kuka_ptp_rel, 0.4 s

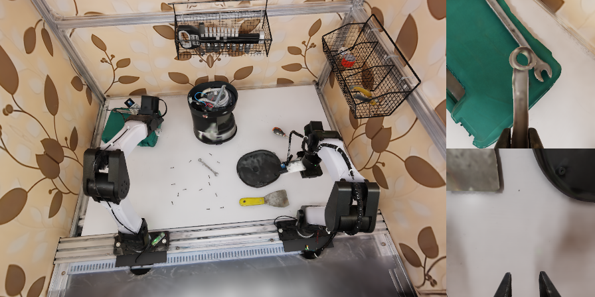R joints -8 73 50 -66 1 -100, 192 -327 89, 1 0 -100, 100 6 1, 24. L joints -12 102 75 -26 -22 -48, 463 279 135, 62 27 -74, 61 -76 23, 14. Camera -190 -1 956, 52 -2 -86, -8 -100 -2

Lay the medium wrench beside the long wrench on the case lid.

R: GRIP(24.5)
L: PTP_REL {A1 3.25, A2 15.12, A3 23.94, A4 -15.34, A5 -5.82, A6 -13.76}
L: GRIP(0.0)
